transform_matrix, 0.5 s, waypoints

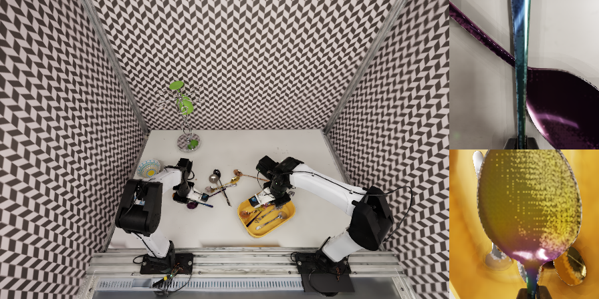R 214 -126 113, -1 -1 -100, 93 37 -1, 7. L 272 260 13, 3 -1 -100, -96 27 -3, 5. Camera -120 73 871, 63 0 -78, 0 -100 -1
right matrix: -0.369 0.929 -0.006 0.214 0.929 0.369 -0.008 -0.126 -0.005 -0.009 -1.000 0.113; gripper: 0.007
left matrix: -0.274 -0.961 0.033 0.272 -0.962 0.274 -0.010 0.260 0.001 -0.034 -0.999 0.013; gripper: 0.005

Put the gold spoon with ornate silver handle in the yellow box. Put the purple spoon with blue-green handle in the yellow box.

right matrix: -0.593 0.805 0.007 0.160 0.805 0.593 -0.004 -0.117 -0.007 0.004 -1.000 0.101; gripper: 0.000
left matrix: -0.274 -0.961 0.017 0.272 -0.962 0.274 -0.009 0.259 0.004 -0.019 -1.000 0.008; gripper: 0.000
